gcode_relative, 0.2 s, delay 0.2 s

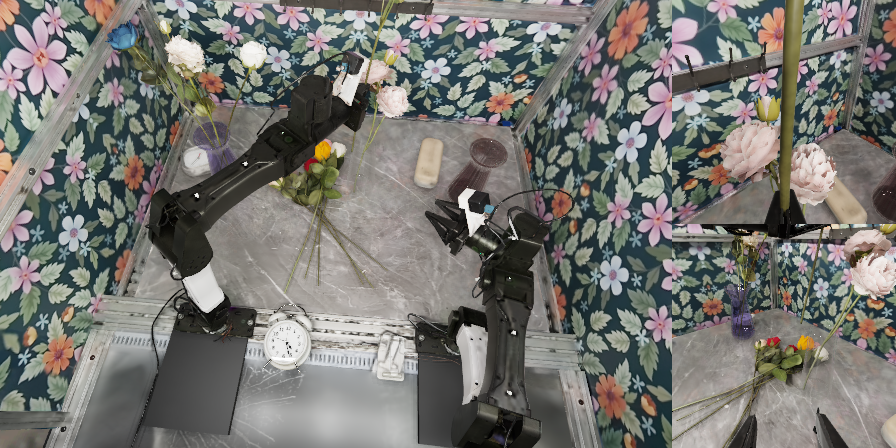R 219 -199 278, 61 78 -11, 79 -61 0, 35. L 438 -23 399, 83 -55 -11, -56 -82 -7, 3. Camera -183 -6 946, 46 3 -89, 8 -100 1

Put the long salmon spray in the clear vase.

T1 G91 G1 X0.0 Y0.0 Z0.0 A0.0 B0.0 C0.0 S34.3
T2 G91 G1 X1.6 Y-1.4 Z-1.4 A0.0 B0.0 C0.0 S0.0
